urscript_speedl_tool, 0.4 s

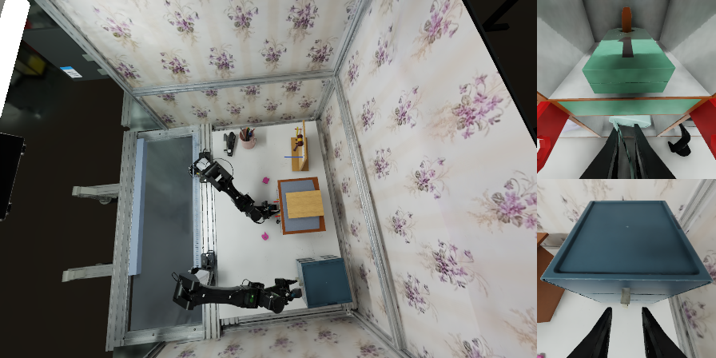R 120 1080 -209, 83 55 12, 14 0 -99, 35. L 51 1252 164, 92 39 8, 9 1 -100, 17. Camera 1279, 0 96 27, 100 0 0

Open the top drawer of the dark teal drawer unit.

speedl(in_tool([0.002, 0.001, 0.027, -0.02, 0.02, 0.02]), a=5) # right
rq_move(153) # right
speedl(in_tool([0.000, 0.000, 0.000, 0.00, 0.00, 0.00]), a=5) # left
rq_move(209) # left
